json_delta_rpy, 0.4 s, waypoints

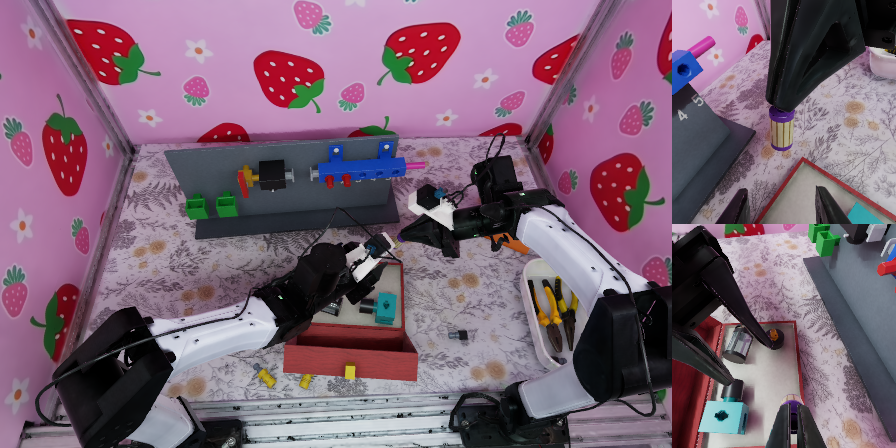R 318 -125 200, 15 85 -51, 98 -18 0, 7. L 286 -58 175, 60 -70 -39, -80 -54 -25, 40. Camera -90 42 874, 55 -4 -84, -5 -100 1

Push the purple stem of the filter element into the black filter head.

{"right": {"position": {"x": 0.9, "y": -0.9, "z": 0.1}, "rotation": {"roll": 0.1, "pitch": -0.3, "yaw": -0.4}, "grip": 0.00}, "left": {"position": {"x": 3.0, "y": -10.5, "z": 12.9}, "rotation": {"roll": -3.1, "pitch": -2.2, "yaw": -1.7}, "grip": 0.44}}
